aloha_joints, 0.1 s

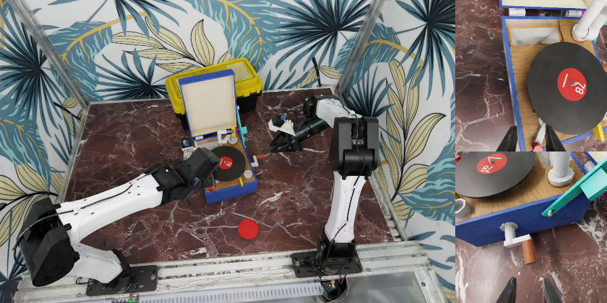R joints -5 124 94 -73 -52 -95, 378 -200 97, -9 80 -60, 99 -2 -17, 28. L joints -55 82 60 -34 -24 -54, 264 50 155, 60 -18 -78, 2 -97 24, 30. Camera -139 -7 882, 55 -3 -84, -8 -100 -1
[-0.953, 1.439, 1.048, -0.601, -0.416, -0.939, 0.32, -0.080, 2.160, 1.635, -1.272, -0.904, -1.665, 0.29]

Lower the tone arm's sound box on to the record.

[-0.751, 1.345, 0.882, -0.118, -0.017, -0.522, 0.32, -0.092, 2.122, 1.614, -1.238, -0.939, -1.639, 0.29]
